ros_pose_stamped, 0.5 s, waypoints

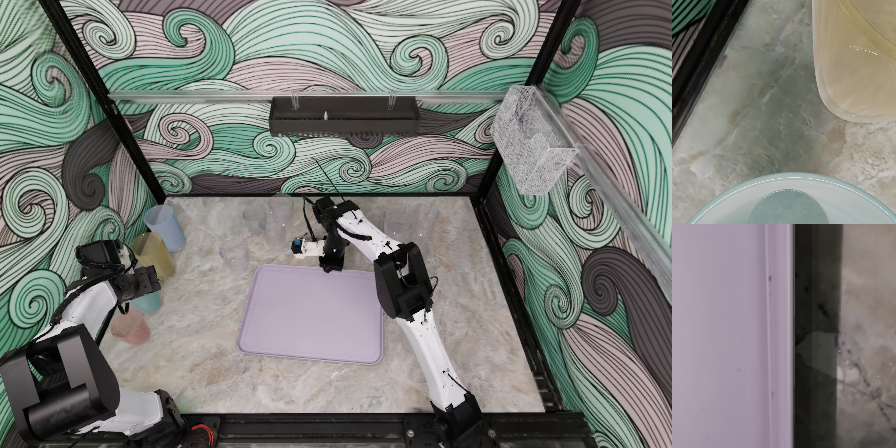R 421 -27 25, -2 21 -98, 100 -9 -4, 5. L 319 463 103, 50 26 -83, 44 -90 -2, 78. Camera -129 -58 877, 65 0 -76, 0 -100 -1
right_pose: {position: {x: 0.4209, y: -0.0271, z: 0.0250}, orientation: {x: -0.735, y: -0.670, z: -0.064, w: 0.086}}
right_gripper: {position: 0.0054}
left_pose: {position: {x: 0.3193, y: 0.4632, z: 0.1028}, orientation: {x: -0.931, y: -0.213, z: -0.286, w: 0.075}}
left_gripper: {position: 0.0778}

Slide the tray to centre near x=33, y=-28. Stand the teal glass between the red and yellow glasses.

right_pose: {position: {x: 0.4271, y: -0.0209, z: 0.0207}, orientation: {x: -0.710, y: -0.696, z: -0.075, w: 0.073}}
right_gripper: {position: 0.0000}
left_pose: {position: {x: 0.3270, y: 0.4646, z: 0.1007}, orientation: {x: -0.926, y: -0.210, z: -0.305, w: 0.070}}
left_gripper: {position: 0.0631}
